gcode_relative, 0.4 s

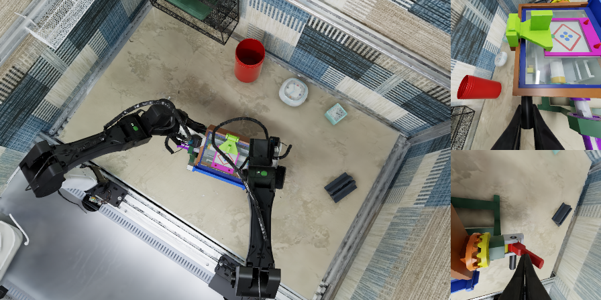R 341 -206 166, 31 -30 -90, 26 -88 39, 3. L 346 83 155, 51 -61 -61, -83 -17 -52, 16. Camera 163 -126 1189, 16 9 -98, 53 -85 0

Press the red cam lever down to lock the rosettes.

T1 G91 G1 X4.8 Y-18.8 Z-11.6 A0.4 B0.1 C0.6 S2.0
T2 G91 G1 X-0.8 Y0.1 Z-0.2 A0.3 B-0.3 C-0.2 S0.0
